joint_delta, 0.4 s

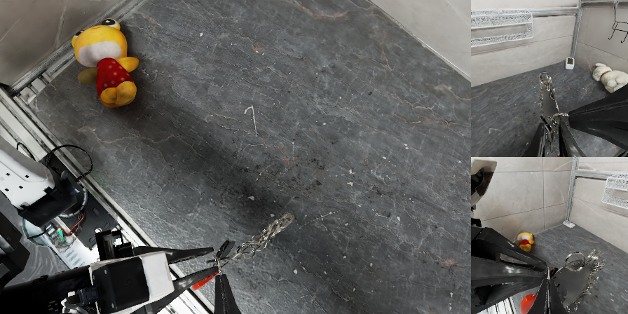R joints 81 49 56 -19 25 4, 117 -15 366, 55 81 -19, 83 -56 1, 1. L joints -98 64 67 -35 -66 -29, 118 20 359, 85 -47 -23, -48 -88 0, 17. Camera 145 -2 750, 19 18 -97, 70 -71 0

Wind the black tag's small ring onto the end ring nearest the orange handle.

R499499499505496499499 L500501502496501499492
